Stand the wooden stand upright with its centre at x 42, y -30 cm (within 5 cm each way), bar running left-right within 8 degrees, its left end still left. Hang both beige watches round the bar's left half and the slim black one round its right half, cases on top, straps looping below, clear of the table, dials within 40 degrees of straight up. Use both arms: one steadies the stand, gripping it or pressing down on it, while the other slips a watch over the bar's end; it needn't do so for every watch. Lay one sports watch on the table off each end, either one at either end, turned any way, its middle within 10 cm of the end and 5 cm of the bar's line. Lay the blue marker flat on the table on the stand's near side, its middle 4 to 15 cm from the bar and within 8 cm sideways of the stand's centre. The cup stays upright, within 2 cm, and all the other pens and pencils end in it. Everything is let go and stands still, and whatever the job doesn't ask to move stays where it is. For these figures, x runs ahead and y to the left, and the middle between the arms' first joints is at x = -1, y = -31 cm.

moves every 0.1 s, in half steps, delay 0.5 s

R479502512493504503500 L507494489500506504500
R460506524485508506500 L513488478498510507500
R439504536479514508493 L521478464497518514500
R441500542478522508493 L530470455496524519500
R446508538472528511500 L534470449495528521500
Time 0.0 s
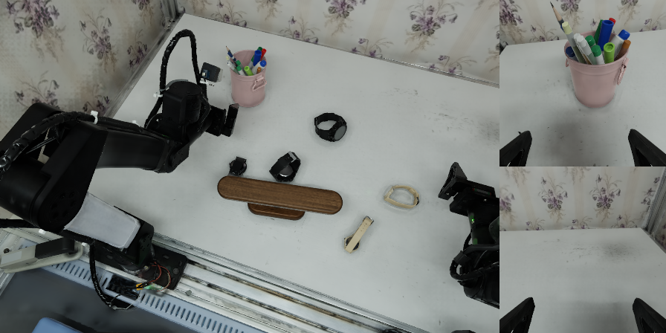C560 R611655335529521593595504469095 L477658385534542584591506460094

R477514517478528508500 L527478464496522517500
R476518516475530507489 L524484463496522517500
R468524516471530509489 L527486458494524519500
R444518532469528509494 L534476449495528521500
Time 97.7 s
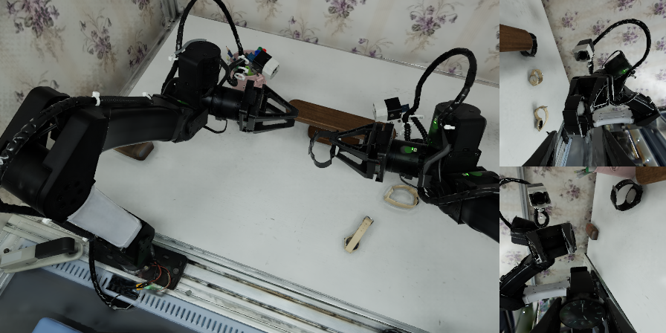C560 R536636338415534540536593498041 L518628350596514476504408462051

R572546498487512443500 L508564516539524524508
R573546500487512443500 L507564512539524524505
R574546502487514443500 L504564511539524524508
R574546504484514442500 L502564512539524524506
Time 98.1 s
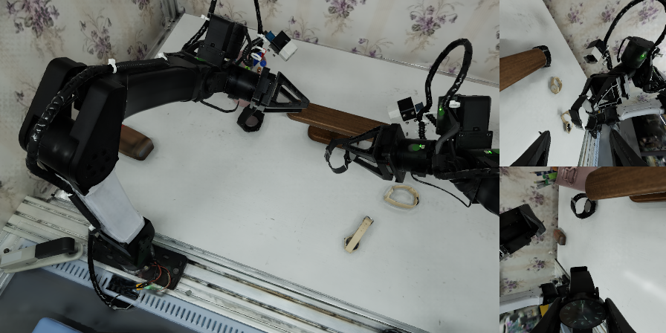C560 R545642339431558542560579490041 L523631358592526472504420440062

R575548506484514442500 L503564514539524524508
R575546506484514442500 L500562513539526524505
R572544505485514444500 L498562511539526524508
R570542504487512443500 L496564512539524524506
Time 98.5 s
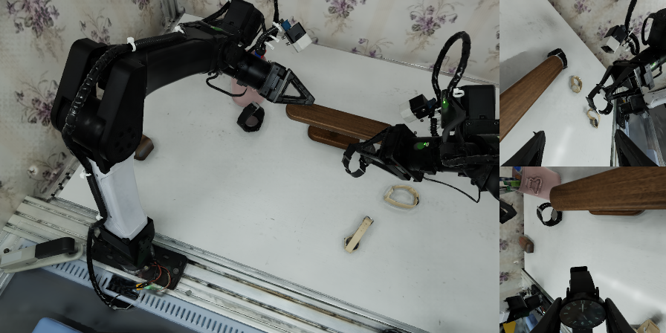C560 R555645339452576544579559484041 L525634364587540472503439421072

R569538506487512443500 L493564511540524526507
R570538505486512441500 L493564511540524526505
R565532508488512447500 L493564511541524523506
R560528505490512450500 L492566512541524523500
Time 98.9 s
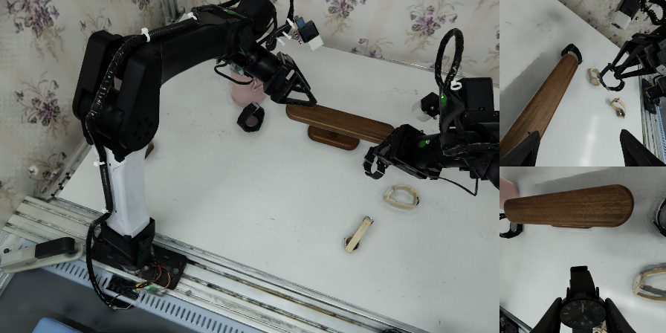C560 R564650340475586543589538476041 L527637369582551475498458409081

R542520503494508466500 L490568512541524523500
R527512503493506477500 L489568515541524523500
R514508503495504487500 L489568517543524522500
R507508502495502491500 L490568519543524522500
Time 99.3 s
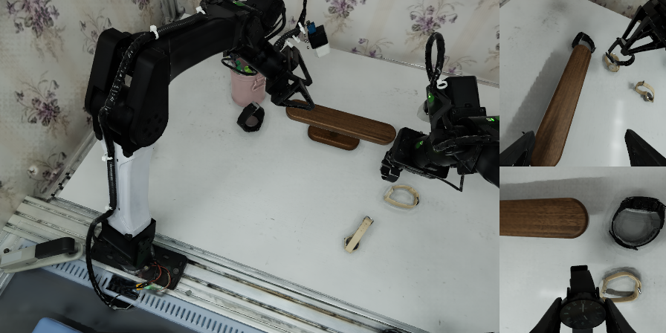C560 R574655341503592540595510469041 L527641373575564482489485402090

R503510501496502495500 L490576514538522522500
R502510499494500496500 L489582511533520520500
R500510500 L489572504519514516500
R500506500 L493564503511510513495
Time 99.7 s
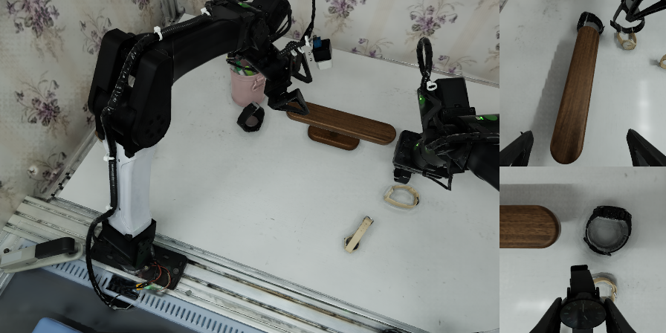C560 R578656342514591539594500467041 L527645376568573492479508403091

L496558501504506509495
L496564495497504510494
L495568491493504509500
L494570489491504510500
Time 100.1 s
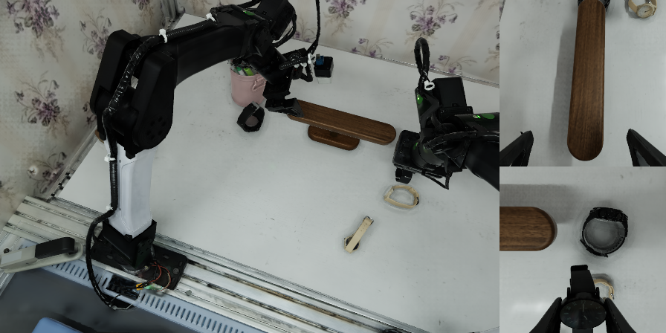C560 R579657342515592537594498466041 L526651378563577499471523407091

L494568489491502510500
L494568489491502510500
L493566488491502510500
L492562486489502511500
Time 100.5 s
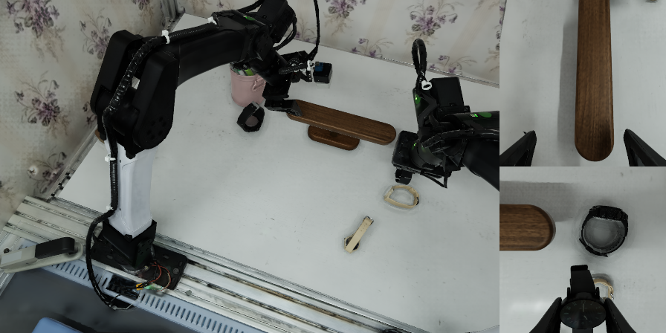C560 R579657342516592536594497467041 L526653381563577503469529409084

L492556484488502509500
L492552484488502509495
L491550482488502509495
L491552482486502509490
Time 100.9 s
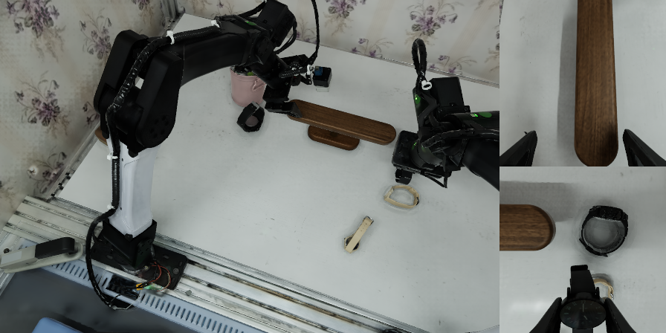C560 R579657342516592536594497467041 L527656382563577504469530410084

L490552480486502509490
L491546482488502509490
L492534484490500508490
L493528488492500507490
